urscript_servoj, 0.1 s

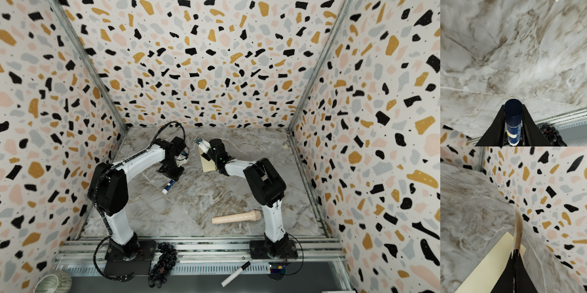R joints 33 117 70 27 3 -30, 488 8 143, 81 47 -34, 58 -65 48, 2. L joints -27 106 84 -68 0 1, 304 151 98, -1 1 -100, -47 -88 0, 24. Camera -132 -58 884, 63 -2 -77, -1 -100 2
servoj([0.5764, 2.0449, 1.2303, 0.4669, 0.0542, -0.5184]) # right
rq_move(251) # right
servoj([-0.4796, 1.8554, 1.4632, -1.1902, -0.0074, 0.0152]) # left
rq_move(191) # left

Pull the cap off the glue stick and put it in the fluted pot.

servoj([0.5943, 2.0686, 1.1884, 0.5301, 0.0818, -0.2328]) # right
rq_move(255) # right
servoj([-0.4786, 1.8396, 1.4728, -1.1993, -0.0095, 0.0076]) # left
rq_move(230) # left
